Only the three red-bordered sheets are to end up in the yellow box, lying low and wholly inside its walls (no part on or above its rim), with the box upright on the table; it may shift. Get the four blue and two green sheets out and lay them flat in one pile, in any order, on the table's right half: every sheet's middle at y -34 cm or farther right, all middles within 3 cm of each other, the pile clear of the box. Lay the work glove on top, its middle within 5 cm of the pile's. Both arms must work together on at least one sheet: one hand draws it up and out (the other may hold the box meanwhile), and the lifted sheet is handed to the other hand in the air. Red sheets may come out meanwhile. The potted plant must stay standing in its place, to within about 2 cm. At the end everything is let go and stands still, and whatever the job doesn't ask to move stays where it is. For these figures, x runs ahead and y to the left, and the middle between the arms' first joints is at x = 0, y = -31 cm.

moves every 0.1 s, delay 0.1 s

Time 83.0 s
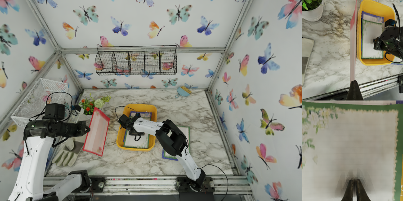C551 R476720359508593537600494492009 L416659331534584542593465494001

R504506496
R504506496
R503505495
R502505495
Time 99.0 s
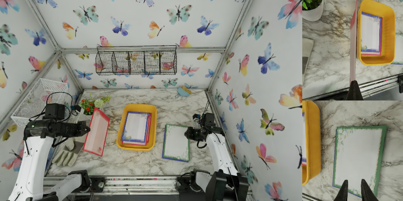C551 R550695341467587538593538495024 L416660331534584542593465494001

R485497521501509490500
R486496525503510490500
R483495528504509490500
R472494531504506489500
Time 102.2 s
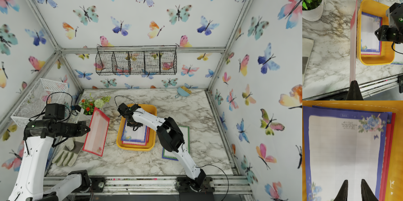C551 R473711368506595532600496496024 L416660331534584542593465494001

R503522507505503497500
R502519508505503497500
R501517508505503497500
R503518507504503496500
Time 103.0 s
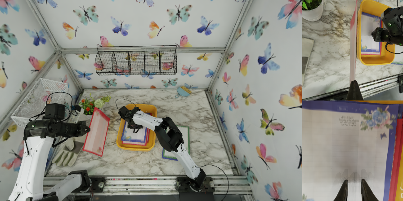C551 R473717369506594532600496495024 L416660331534584542593465494001

R504516506504502496500
R504514505504502496500
R505512505503502496500
R505511504503502496500
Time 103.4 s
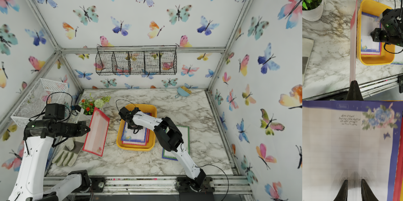C551 R473719369505594533600496495024 L416660331534584542593465494001

R505510504503502496500
R505510504503502496500
R505509503503502496500
R504506502502502497500
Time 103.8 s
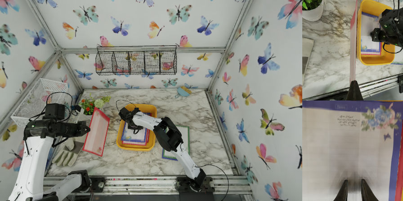C551 R473721370507594535600495494024 L416660331534584542593465494001

R503506500
R503506499
R503506498
R503506498
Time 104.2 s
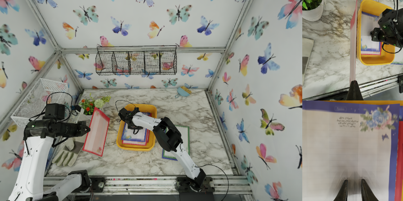C551 R473721371508592537600494493024 L416660331534584542593465494001

R502506498
R502506497
R501505498
R501505498
R501505498
R500505497
R500505497
R500505497
R501505498
R501505498
R501505498
R500505497
R500504496498499500540
R500503496498499500540
R499504493497499501540
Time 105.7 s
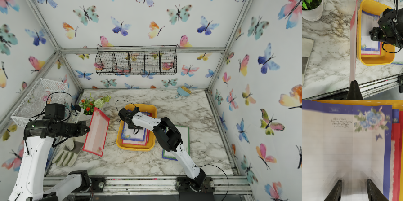C551 R474720372510592539599493492053 L416660331534584542593465494001

R498505491496499501531
R499505490496499501521
R499505488495498500506
R499506488495497503500
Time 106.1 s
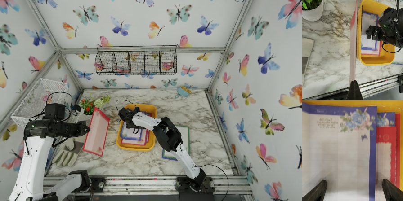C551 R474720372510591540599493490093 L416660331534584542593465494001

R499506488495497505500
R499505488495497507500
R499505488494497508500
R498504487494497509500
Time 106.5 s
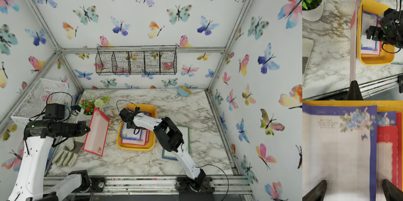C551 R474720372507591542599497490093 L416660331534584542593465494001

R498504487494496510500
R498503487494496507500
R498502487494496505500
R497502486493496503500
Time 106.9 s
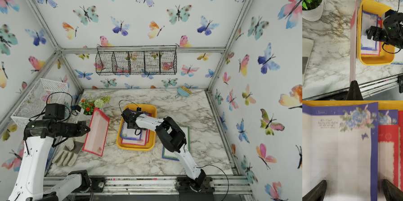C551 R474721372501590543599504490093 L416660331534584542593465494001

R497502486493496503500
R497501487493496503500
R497501487493496503500
R497501487493496503500
R497501486493496503500
R497502486493496503500
R497502486493496503500
R497502487493496503500
R498502487493496503500
R497501487493496503500
R498501486493496505460
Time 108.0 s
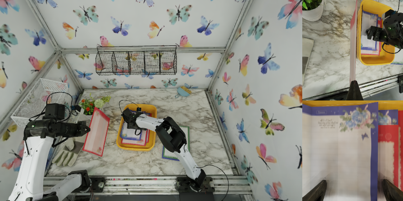C551 R474721372501590543599504490093 L416660331534584542593465494001

R499501486493496506460
R499503486493496507460
R497503487493495507460
R496502487493495506460
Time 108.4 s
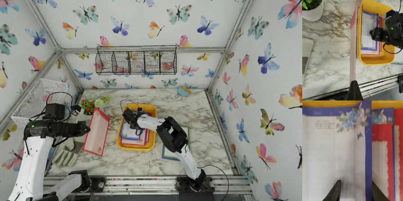C551 R475721372498590543599507489036 L416660331534584542593465494001

R497501487493495505475
R499498487493495504491
R500495486493495504500
R501492486493495505500
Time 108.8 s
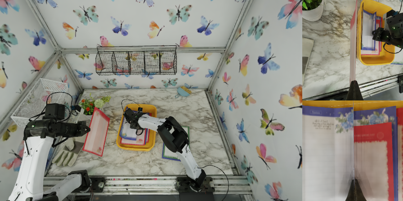C551 R475721372496590543599510490001 L416660331534584542593465494001

R502488486493495506500
R503484486494495507500
R504480486494496508500
R509465486495496515500
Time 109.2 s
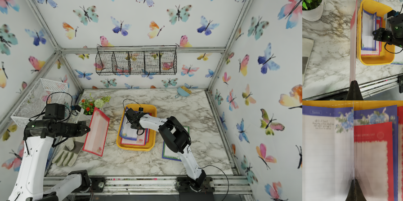C551 R475721371492590542599513490001 L416660331534584542593465494001

R513451489497496522500
R515437492499496528500
R509426497503496532500
R501418503508496535500
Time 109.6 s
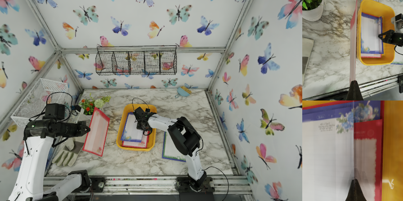C551 R485716366481592533596524487001 L416660331534584542593465494001

R497415503510495536500
R499415502511495536500
R501416501511495536500
R502416499511496536500
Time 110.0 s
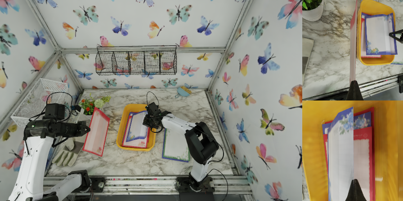C551 R490702365458584535586549485001 L416660331534584542593465494001

R502414498511496536500
R503413497512496536500
R498428497512495528500
R500428496512495528500
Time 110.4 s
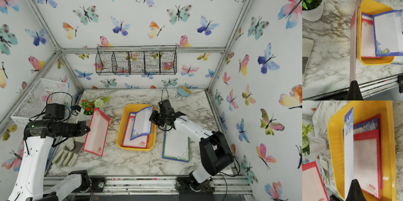C551 R496688364439569538569570484001 L416660331534584542593465494001

R496440497511495522500
R495448496511495517500
R494454498512496512500
R494458498512496510500
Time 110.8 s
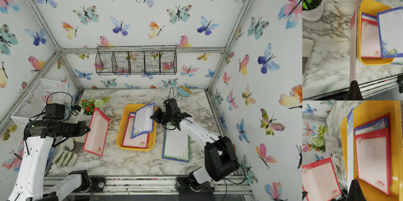C551 R496682364430560538559579484001 L416660331534584542593465494001

R495460499512496509500
R495459499512497508500
R497463500512497507500
R498473501509498505500
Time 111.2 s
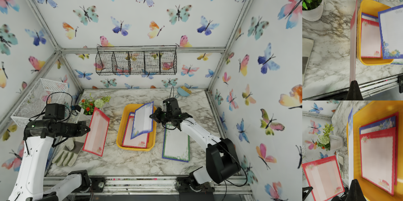C551 R495677363426555539555583489001 L416660331534584542593465494001

R499485501505499502500
R500496502
hold
hold
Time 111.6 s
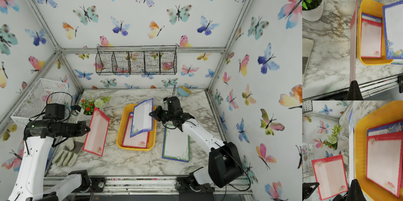C551 R495672363424550541552585494001 L416660331534584542593465494001

hold
hold
hold
hold
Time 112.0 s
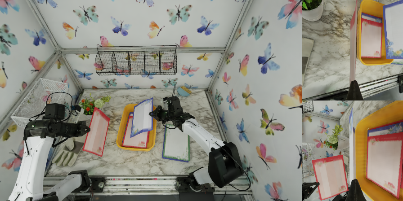C551 R495671363424550541552585495001 L416660331534584542593465494001

R500502500
R501503500
R500502500
R500502500
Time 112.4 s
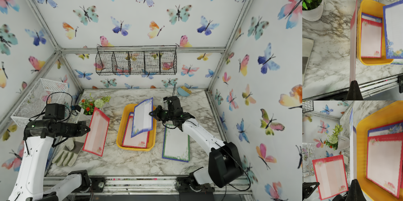C551 R495671363424550541553585495001 L416660331534584542593465494001

hold
hold
hold
hold
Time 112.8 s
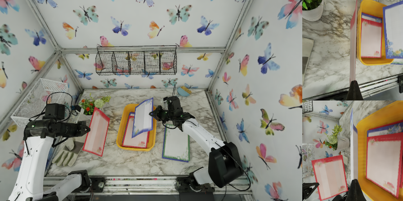C551 R495671363424550542553585495001 L416660331534584542593465494001

hold
hold
hold
hold
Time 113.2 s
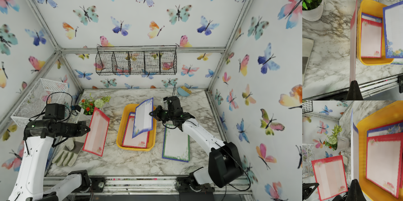C551 R495671364424550542553585495001 L416660331534584542593465494001

hold
hold
hold
hold
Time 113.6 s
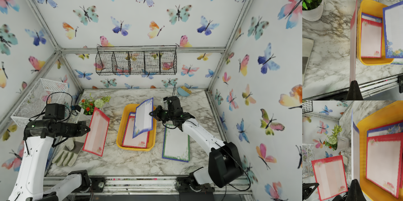C551 R495671364424550542553585495001 L416660331534584542593465494001

hold
hold
hold
hold
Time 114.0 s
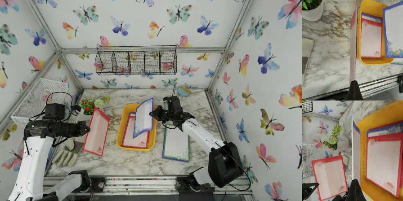C551 R495671364424550542553585495001 L416660331534584542593465494001

hold
hold
hold
hold
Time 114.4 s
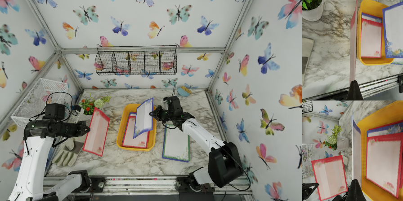C551 R495671364424550542553584495001 L416660331534584542593465494001

hold
hold
hold
hold
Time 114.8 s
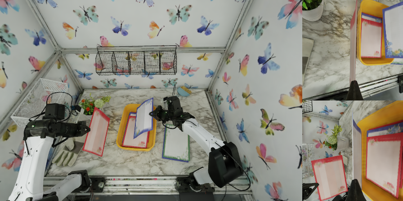C551 R495671364424550542553584495001 L416660331534584542593465494001

hold
hold
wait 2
R513501493
R526501485500500501500
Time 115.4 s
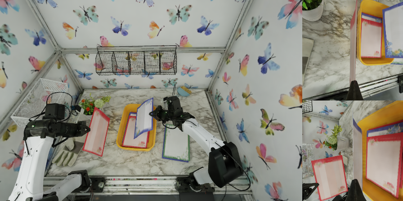C551 R495671364424550542553585495001 L416660331534584542593465494001

R537501476
R530500475
R527499473501497501500
R528503471501496501500
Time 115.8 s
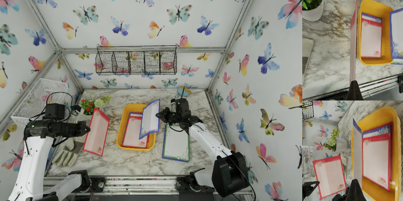C551 R505670360425549545552585493001 L416660331534584542593465494001

R535507467499496501500
R526505472500496501500
R523504471500495501500
R525506468499494501500
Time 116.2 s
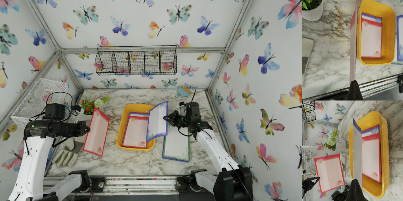C551 R516670356426548547551586492001 L416660331534584542593465494001

R532507465499495501500
R524506470499495501500
R521510467499493501500
R522514466498493502500
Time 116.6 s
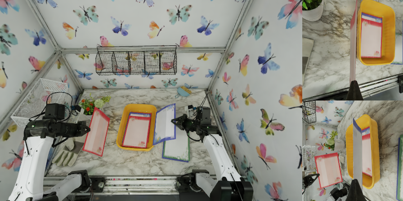C551 R527670350427548549551586492001 L416660331534584542593465494001

R529516464498494502500
R518513469499493502500
R508521472500491502500
R504531477500491502500
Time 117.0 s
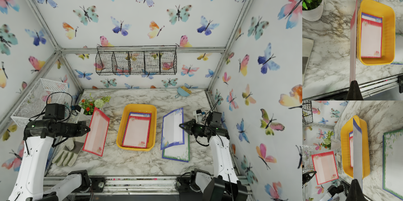C551 R538674344428549549552585491001 L416660331534584542593465494001

R508541480499493502500
R506531484499495502500
R505529487501495500500
R507530488503495499500
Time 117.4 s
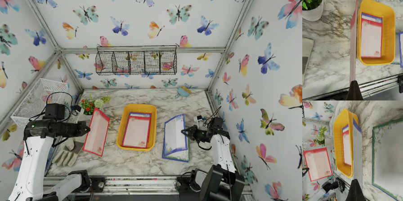C551 R542685340427551545553584490001 L416660331534584542593465494001

R511538489501496499500
R506528490501496500500
R508527491502496496500
R513529491503496492500
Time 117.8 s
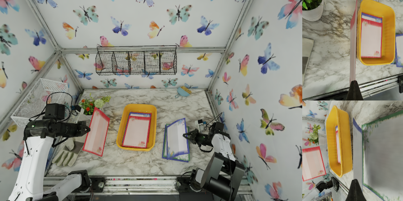C551 R546695339427553544555583490001 L416660331534584542593465494001

R516534490501497491500
R515538489499497490500
R512536489500496489500
R511533490500497490500
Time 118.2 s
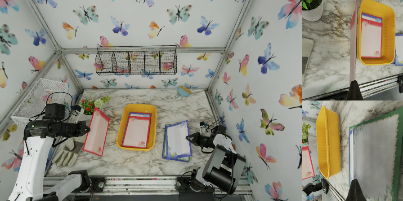C551 R553704339432559544562578492001 L416660331534584542593465494001

R507525490499497493500
R504521491499498494500
R502519491499498495500
R500519490498498497500
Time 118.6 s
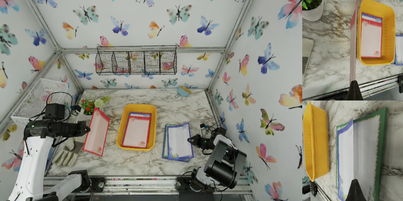C551 R556711338438565544569572493001 L416660331534584542593465494001

R500517491498498498500
R499515491498499498500
R498513490
R497513489498499499500
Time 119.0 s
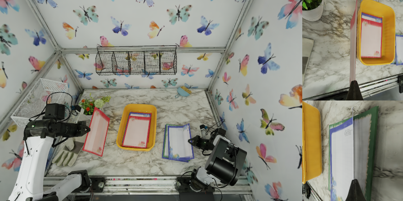C551 R558715339441567544573568494001 L416660331534584542593465494001

R498513490497499499500
R496512489497499500500
R495509489497499501500
R494507488497499502500
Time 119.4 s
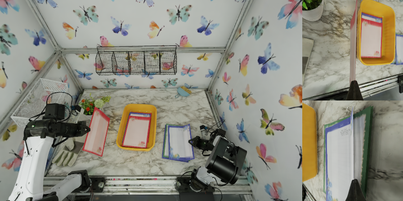C551 R559717339443569545575566494001 L416660331534584542593465494001

R493505489497499502500
R493505489497499502500
R492505488496498503500
R493503490497499503500
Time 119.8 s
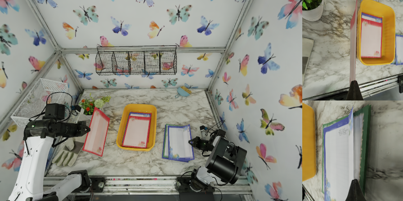C551 R559718338443569544575566494001 L416660331534584542593465494001

R495502493497499502500
R496501495
R498500497
hold
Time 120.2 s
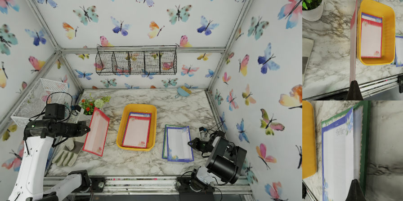C551 R558719336441569542574567493001 L416660331534584542593465494001

hold
hold
hold
hold
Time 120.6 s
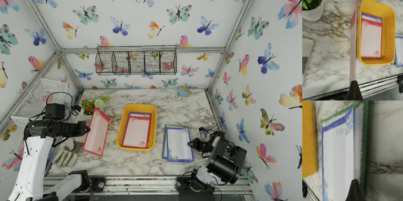C551 R558719336441569541574567493001 L416660331534584542593465494001

R501500501501500500516
R501500501501500500516
R500500501501500500512
hold
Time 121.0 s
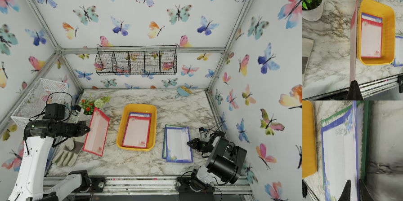C551 R558719336441569541574567493015 L416660331534584542593465494001

hold
hold
R510491500
R520482499
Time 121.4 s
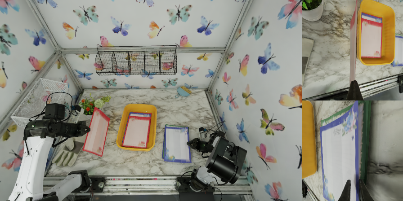C551 R558719335441569542574567493016 L416660331534584542593465494001

R519467500500500493500
R512455500499498486500
R499450497497497480500
R495449496495499478500
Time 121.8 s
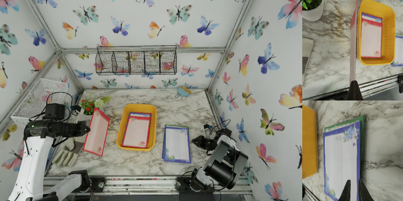C551 R564709337448573544580560495016 L416660331534584542593465494001

R482460498493503479500
R473469501492505480500
R467482506492507484500
R471490512494511486500
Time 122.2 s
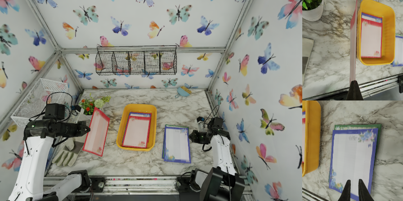C551 R554696337461584539591541502016 L416660331534584542593465494001

R474495517497513487500
R473494522501513488500
R472491527504513488500
R471489531506513489500
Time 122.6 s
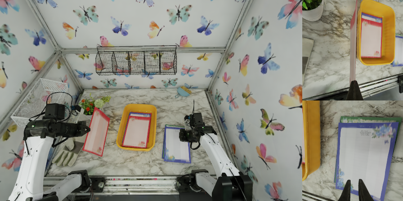C551 R541697338472591531596529500016 L416660331534584542593465494001

R469488532507512490500
R468488532507512490500
R467487531507511491500
R465487530507510491500
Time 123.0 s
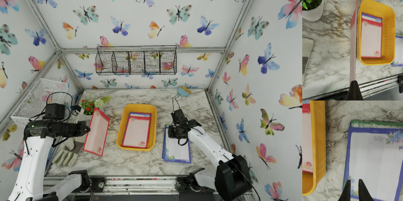C551 R528697343483594530598518498016 L416660331534584542593465494001

R465488529507510491500
R464489527507509491500
R465492524506508490500
R465494522505508490500
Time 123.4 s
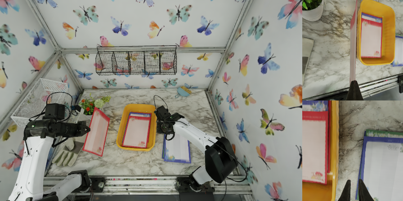C551 R514697350492595532600509497016 L416660331534584542593465494001

R465496520505508490500
R465499518505507492500
R466501516505507494500
R466503515505506495500
